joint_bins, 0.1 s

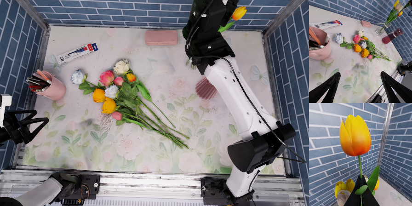R joints 24 123 118 4 58 0, 581 -206 381, 82 -57 -2, -57 -82 0, 1. L joints 52 82 63 -81 56 67, 236 380 196, 59 -59 -54, -35 -80 49, 92. Camera 146 -9 747, 26 0 -96, 3 -100 1

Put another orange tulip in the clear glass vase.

129 126 114 141 128 128 0 128 128 128 128 128 128 255
